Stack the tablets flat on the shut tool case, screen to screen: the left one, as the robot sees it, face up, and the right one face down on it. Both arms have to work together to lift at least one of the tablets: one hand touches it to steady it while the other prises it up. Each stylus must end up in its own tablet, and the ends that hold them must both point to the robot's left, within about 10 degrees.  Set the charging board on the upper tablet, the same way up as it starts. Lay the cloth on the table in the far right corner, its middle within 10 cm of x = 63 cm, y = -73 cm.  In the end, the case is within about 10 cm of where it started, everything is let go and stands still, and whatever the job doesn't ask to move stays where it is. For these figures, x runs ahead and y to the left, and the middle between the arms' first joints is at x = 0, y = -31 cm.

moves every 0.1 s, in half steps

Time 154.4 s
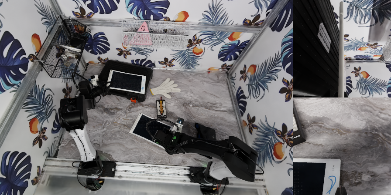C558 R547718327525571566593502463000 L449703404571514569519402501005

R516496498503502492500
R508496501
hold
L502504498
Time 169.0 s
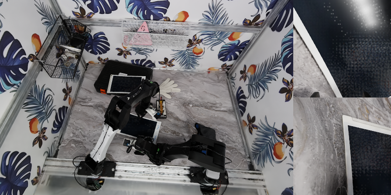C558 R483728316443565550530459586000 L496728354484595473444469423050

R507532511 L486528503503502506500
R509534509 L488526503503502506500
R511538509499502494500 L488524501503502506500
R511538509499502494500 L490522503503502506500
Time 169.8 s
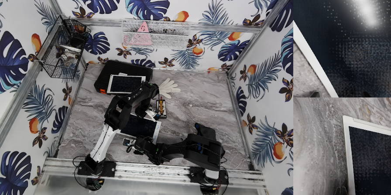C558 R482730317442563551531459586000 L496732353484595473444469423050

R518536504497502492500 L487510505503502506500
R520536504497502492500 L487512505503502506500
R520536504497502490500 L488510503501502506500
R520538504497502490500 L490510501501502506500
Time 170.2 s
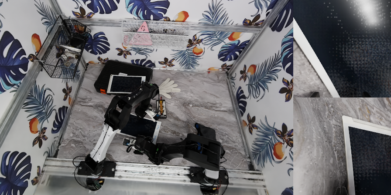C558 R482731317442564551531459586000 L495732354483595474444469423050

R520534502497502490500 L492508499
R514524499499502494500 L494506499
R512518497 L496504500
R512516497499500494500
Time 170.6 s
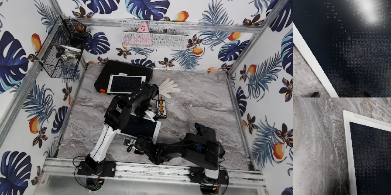C558 R483732318442564551531459586000 L494733354481595475445468423050

R512516497499500494500
R512516497499500492500
R512516497499500492500
R512516497497500492500
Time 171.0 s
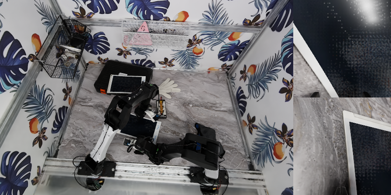C558 R483732318442564551531459586000 L494733354481595475445468423050

R512516497497500494500
R512516497497502494500
R512516497497502494500
R510514497499500494500
R510512499
R515506510499502494500 L498502496
R520498522501506494500 L499502494498500502500
R525498535503508494500 L492498483492500503500
R528498543503508494500 L487496473487500507500
R537510536501510488500 L482494458481500510500
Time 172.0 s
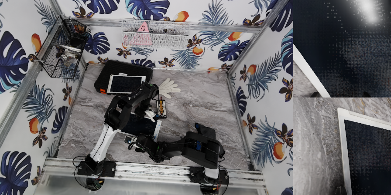C558 R484732321444564552532458585000 L494733354481595475445468423050

R542518524500510484500 L477492449477500512500
R548526521500512480500 L474490441473500513500
R550526521500512480500 L474490441473500513500
R556532524500514476500 L470488435470500515500
R562536524501514474500 L467486428466500517500
R566540525499516472500 L465486424466500517500
R570542525499516470500 L464486420464500519500
R576546526499518468500 L462484416462500518500
R580550528499518466500 L461484412460500520500
R584554528500520464500 L459482409458500520500
R584554528500520464500 L459482409458500522500
R584554528500520464500 L459482409458500522500
R584552528499520466500 L459482409458500520500
R584554528499520466500 L459482409458500520500
R584554528498520464500 L459482409458500522500
R584552528499520466500 L459482409458500520500
R584552528499520466500 L459482409458500520500
R584554528500520464500 L459482409458500522500
R582556528497518466500 L461474410458498516500
R580558528495516465500 L461464410461498512500
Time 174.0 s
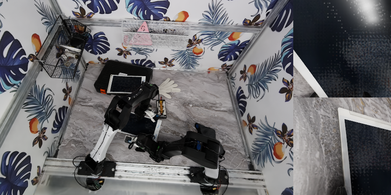C558 R485732322444564552532458585000 L494733354481595475444469423051

R580558528495516465500 L465458408459496506500
R580558528495518465500 L467450404458496500500
R578558528497518466500 L470446402451492487500
R578558528497518466500 L473444403444492476500
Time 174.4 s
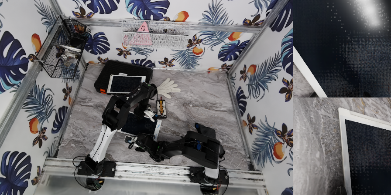C558 R485732322443564552531458585000 L494733354488596474444472422051

R578558528497518466500 L475440403437490468500
R578558528497518468500 L480436400435492463500
R578558528495518467500 L482434402437492462500
R578558528495518467500 L486432402440494460500
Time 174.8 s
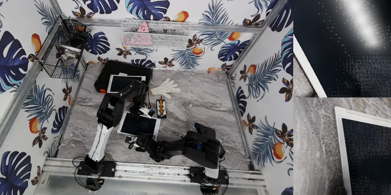C558 R485732322443564552531458585000 L492733354509593464444475421051

R578558528495518467500 L491430405440496460500
R578558528497518468500 L491426405440496458500
R578558526497518468500 L493428411440494460500
R578558526497518468500 L494434417441492462500
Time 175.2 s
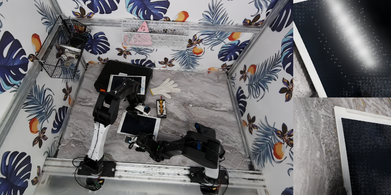C558 R485732322443564552531458586000 L491731354530585456442480421051

R578558526495518467500 L496434415446478477500
R578558526495518467500 L499440413453466491500
R578558526495518467500 L499438409456458502500
R576558524495518467500 L499426405459456508500
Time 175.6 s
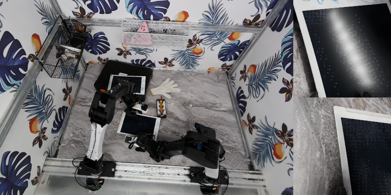C558 R485732322443564551530458586000 L492729353545579458452482414051

R576560524495518467500 L494422399457454512500
R576560524495518467500 L489428392452454513500
R576560522495516467500 L479432385449466523500
R574560521495516467500 L472434381446480535500
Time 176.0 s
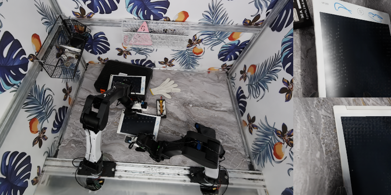C558 R485732322443564551530458586000 L492722351553579468470483406051

R574560519495516467500 L470436378448490541500
R574560519495516467500 L466434376449496547500
R573560517493514467500 L462430374451498547500
R573562515493514467500 L458430373453500548500
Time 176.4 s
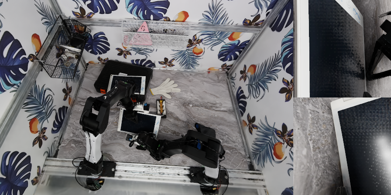C558 R486732325446564554533457584000 L491717341539582459477465409052

R559562496491506469500 L472426421477504534500
R555562489491504469500 L474430437485508527500
R552564483489502471500 L485438452495508514500
R547564476485498472500 L493442465502506502500
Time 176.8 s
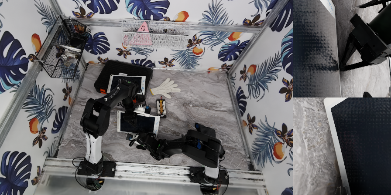C558 R487732325447564556534456583000 L488712334527583451479455413051

R543566470485496472500 L497442474507504495500
R542566466483494472500 L500444476509504493500
R535560467484494474500 L506454480509504491491
R529554467484494478500 L511466487507504489491
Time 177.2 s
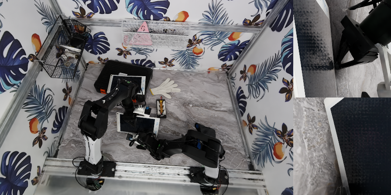C558 R487732325447564556534456583000 L488709333526584453478457412045

R523546468486492481500 L517474492505504488487
R517540468485492484500 L520478496505504486491
R511536469487492487500 L524482498506504484487
R505530468487490491500 L528484503506504482492
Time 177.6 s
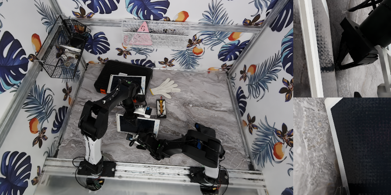C558 R487732325447564556534456583000 L489709333526584453476458412029

R507530471487490491500 L526484503504504484500
R503524470489492493500 L524482500504504484487
R499520472491492493500 L520482498501502486487
R495514471490492495500 L520480500503502486493
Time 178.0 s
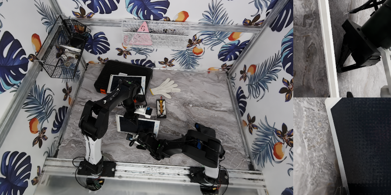C558 R487732325447564556534456583000 L489709333526584453475459412015

R493510471492492497500 L518478498503502486500
R489504473492492499500 L518478498503502486500
R487502473494492501500 L516480500503502488500
R487502473494492501500 L512482501503502490486
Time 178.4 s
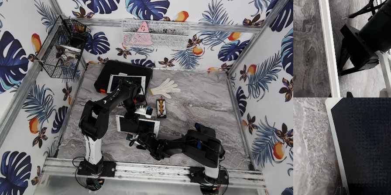C558 R487732325447564555534456583000 L491709333529584453473460412011

R487502473494492501500 L508484503505500492486
R488502475494492501500 L503484494500500496495
R490502479494494501500 L495488485
R490502481494494499500 L495490489
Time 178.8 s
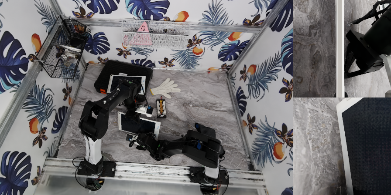C558 R487732324446564555533456584000 L492708334531584455472463412005

R490502481494494501500 L495492491
R492502481494494499500 L495496491
R492502481494494499500 L495500493
R492502481494494499500 L495500493
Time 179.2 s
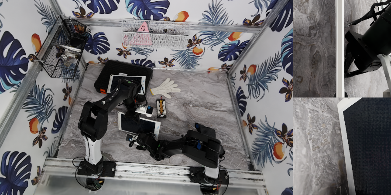C558 R486732324446564555533457584000 L492707333532584455471463411005

R492502481494494499500 L495502493
R492502481494494499500 L497502494
R492502481494494499500 L497502494
R492502483494494499500 L496502496
R492502483494494499500 L496502496
R492502483494494499500 L496502496
R492502483494494499500 L496500496
R493502485494494499500 L496500496
R493502485494496499500
R493502485494496499500
R493502485494496499500
R493502485496496500500
R495502487496496500500
R495502487496496500500
R495502489496496500500
R495502489
R502464484 L493480509512500497496
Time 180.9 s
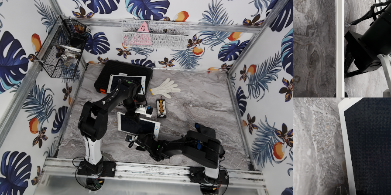C558 R486732323446565554533457584000 L492707333531583454472462412005

R508426477496496500500 L486460517525500492496
R528400463 L481442526537500488496
R538378460501500506500 L482432542550500485496
R531386467505502515500 L489448553550502487496
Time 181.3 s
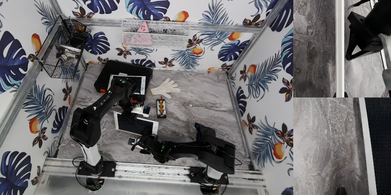C558 R493725315449572547525460588000 L488697331535586463472472408005

R516404478506504517500 L496470556543504488496
R509426489508506517500 L503488555537504492496
R502434496510508517500 L505492555533504493496
R496430504512508521500 L507490555535504491496
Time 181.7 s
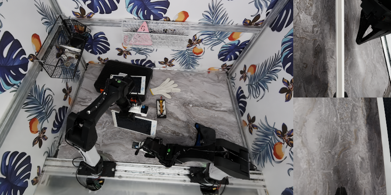C558 R499723310451575546523461589000 L487694331536588468471477407005

R487424509512508525500 L508488557535504491496
R483420510511508527500 L508488557535504489496
R483422508511506527500 L508488559535502489496
R481422508513506527500 L508488559535502489496
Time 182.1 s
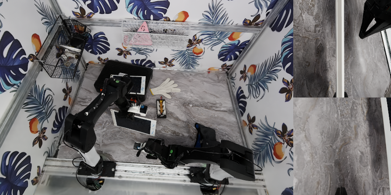C558 R501721308452575546523461589000 L486693332537588470471480406005

R481426510514506525500 L510490559535502491496
R477428514514506525500 L512494558533504491496
R474430518512506525500 L514496558531504493496
R472432519511506527500 L514498558531504493496
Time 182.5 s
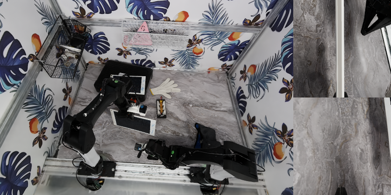C558 R502720307452575546523460589000 L485692332537588471471482406005

R470432519511506527500 L514498558531502493496
R468430519513506527500 L514498558531502491496
R468430519513506529500 L515496554529502491496
R468436517511506527500 L515494548525502492496
